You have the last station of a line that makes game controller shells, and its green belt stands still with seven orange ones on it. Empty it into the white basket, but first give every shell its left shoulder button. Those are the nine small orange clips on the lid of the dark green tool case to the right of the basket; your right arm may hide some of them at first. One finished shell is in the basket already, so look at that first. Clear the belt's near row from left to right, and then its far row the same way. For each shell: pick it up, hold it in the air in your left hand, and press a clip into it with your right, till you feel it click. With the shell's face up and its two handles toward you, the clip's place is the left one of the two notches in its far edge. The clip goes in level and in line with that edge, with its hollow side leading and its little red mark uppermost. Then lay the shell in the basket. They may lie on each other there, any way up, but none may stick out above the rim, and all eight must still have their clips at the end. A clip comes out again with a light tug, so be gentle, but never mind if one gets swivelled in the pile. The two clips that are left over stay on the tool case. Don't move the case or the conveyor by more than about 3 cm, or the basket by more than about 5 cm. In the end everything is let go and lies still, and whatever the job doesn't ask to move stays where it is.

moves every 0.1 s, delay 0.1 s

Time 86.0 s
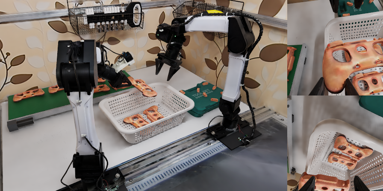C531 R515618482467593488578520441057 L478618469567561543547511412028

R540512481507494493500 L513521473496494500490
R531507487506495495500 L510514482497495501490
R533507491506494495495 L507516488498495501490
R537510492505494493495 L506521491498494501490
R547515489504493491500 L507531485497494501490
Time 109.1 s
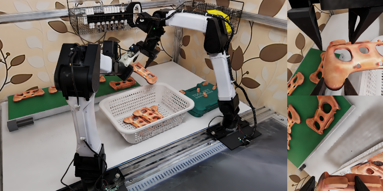C531 R488610499458591505583541463057 L478609485538544582573541445026

R502499499 L498502501
R502499498 L498502501
R509497506501498498500 L498502501
R516494513503496497500 L498502501
R526495516506490493500 L501507492497500500490
R532496517509485490500 L504513482494501500490
R532501511509482488500 L515522476490504498490
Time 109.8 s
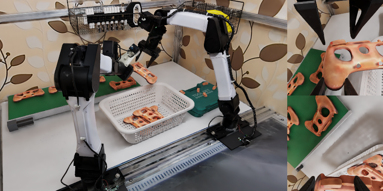C531 R493609502460592505586539468058 L478609485538544582573541445026

R531504505509481487500 L524530470486507497490
R528504502508482488500 L528529470485508496490
R528505500507482488500 L530531469484509496490
R530506500506483488500 L529534469482509496490
R530507500506483488500 L529538469481509496490
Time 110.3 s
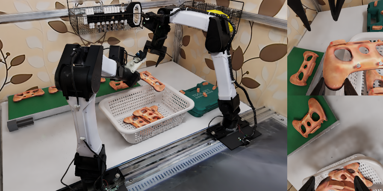C531 R502611503471595506595530489058 L488617478546551573569531435026

R531508500505483488500 L527544469480509496490
R531508500505483488500 L526552470478510496490
R529507499505483488500 L524554470478510496490
R529507499504483488500 L518551473479509497490
R527507499503483489500 L513545476482508497490
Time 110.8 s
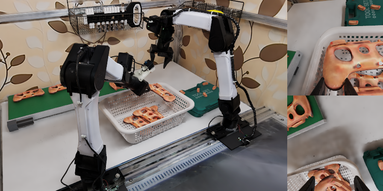C531 R511614503481598506598518509058 L499629472556559558562516423026

R525506499502485490500 L509539479484507497490
R523505499502487491500 L507534481486506497490
R520504499502488492500 L504528483489505498490
R519503499501489492500 L502523485491504499490
R518502499501490493500 L500519486492504499490
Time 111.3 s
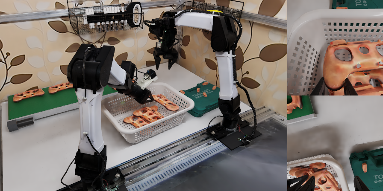C531 R518617503489599506596510525058 L502639469561564547558504419026

R517503499500491493500 L500519487493503499490
R517503498500492493500 L500519488494503499490
R516503498500492494500 L500518488494503500490
R515502498500493494500 L499518488494503500490
R513500499500495495500 L499515488495503500490
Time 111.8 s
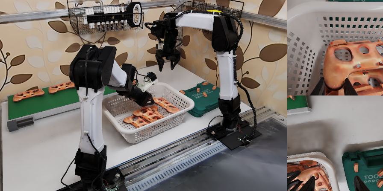C531 R522619502493600505594504535058 L503642468563564544556501417026

R510499500500497496500 L499513489495503500490
R508499499500498497500 L498511489496502500490
R507499499500499497500 L498511489496502500490
R507499499 L498511489496502501490
R507499499 L498511489495502501490
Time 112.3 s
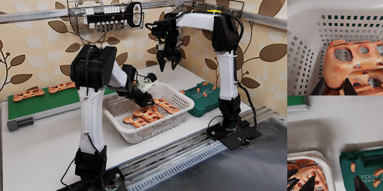C531 R523619503495600506593503537058 L503643468564564543556500417026

R506499499 L498509490496502501490
R504499499 L498508492496501501490
R502499499 L498507494496500500490
L498504496
L498502499
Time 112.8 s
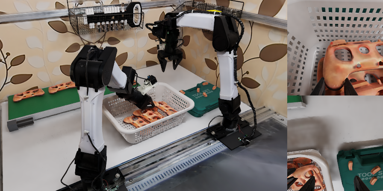C531 R524619502497600505593501538058 L503645465564566540554498416026

hold
hold
hold
hold
L500499501500500500517
L500499501501500500517
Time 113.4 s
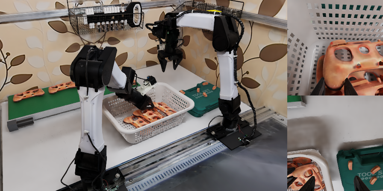C531 R524619502497600505593500538058 L503646465564566539554497416027

L500499501501500500515
hold
hold
hold
R508504500498494498494 L499487500501497500500
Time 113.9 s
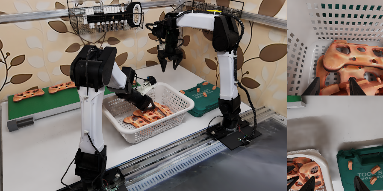C531 R524619502497600505593500538058 L503646465564566539554497416042

R517507499496488495494 L498476500501494500500
R526511497493482493500 L495462500501486501500
R532514494492477491500 L494449500502479501500
R534515492491474490500 L490444505503473501500
R534514492491473489500 L488449508502471501500
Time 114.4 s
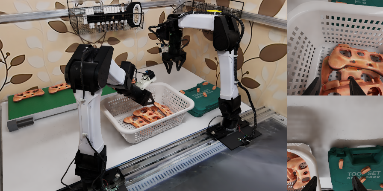C531 R532622503503600500586498551052 L501637465559565547564497423042

R533513492491472489500 L480460517500469502505
R534513492491472489500 L474465527500468502505
R535513492490472489500 L471469535501467502507
R536512492490473489500 L469474539502467502505
R536512493490473489500 L468485541502467502508
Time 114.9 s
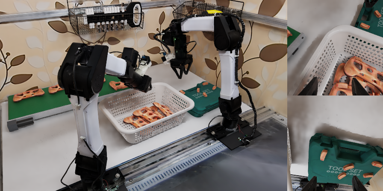C531 R544627501516598493566494575052 L496623472540565564586498448050

R536512492490472489500 L468496542500468502505
R536513492490472489500 L468503541500468502508
R535514493490472489500 L467502542501467502505
R529518495491476491500 L466500542503467502500
R524521498493479492500 L465499542504466502500
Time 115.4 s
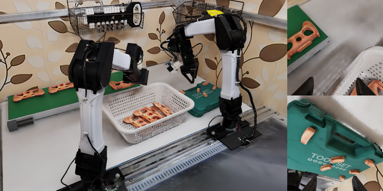C531 R557632499531594489539497592052 L488625487516567573598499480061

R515516499495485495500 L465500542504466502500
R508509500497490497500 L465500541504466502500
R503503501499495499500 L464501540503466502500
R502502499499497499500 L464502536503467503500
R503502498 L470499523502474503500
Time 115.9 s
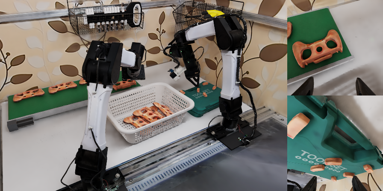C531 R561636499537592491525499597052 L480628505489566575599499515061

R503502497 L472502517501477504500
R503502497 L475502514501478504500
R502501497 L477502518502479504500
R501500498 L479503512501482504500
L480505507500485504500
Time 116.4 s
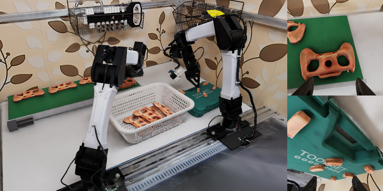C531 R562637499538592490524500597052 L474631514472564571593499537061

L482504504500487504500
L484502504501489504500
L486502503501490504500
L487502503501490504500
L487501504501490504500
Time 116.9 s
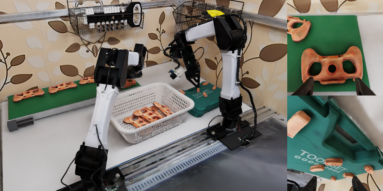C531 R562637499538592491524500597052 L471635516466565568589499546061

L487501504501491504500
L487500502501492504500
L488498500501493504500
L490496499501494504500
L491494500501495505500
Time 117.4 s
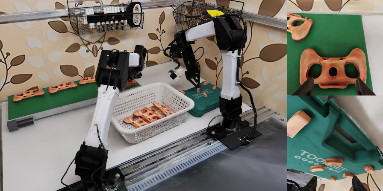C531 R562637499538592491524500597052 L470637518463565566587499550061

L491494500501495505500
L492494500501495505500
L493496499501496504500
L495498498500497503500
L498500499
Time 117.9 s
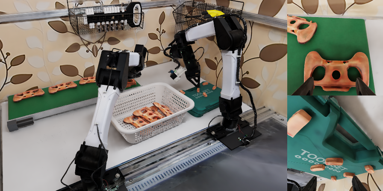C531 R562637498538592490524500597052 L468635518459564565585501553061

L499500499
hold
hold
L502500500
L502500500
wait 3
R501508499 L502507505500502499500
R502515498 L501514509500503499500
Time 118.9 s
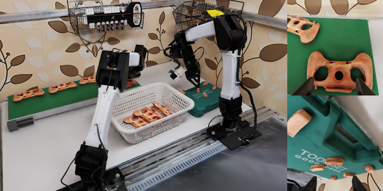C531 R562637498538592490524501597052 L467636518457563564584503554061

R502517499 L502516510501503499500
R500516503 L502517511501504499500
R498514507503499502500 L500512511501504499500
R498514507503499502500 L499510510501504499500
R497510506502499502500 L498508508501503499500
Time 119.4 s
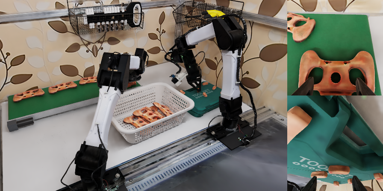C531 R564642496539591488524502597052 L468641520458563565585503553061

R497507506 L499508508
R497505506 L499509507
R497504506 L499509507
R497504505 L499510506
R497504505 L498509506
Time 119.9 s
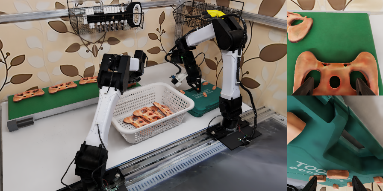C531 R564643496539592489524501597052 L467643521458563565585503552061

R498504504 L499507506
R498503503 L499506505
R499503501 L499505504
R500502500 L500505503
R500502500 L500505503
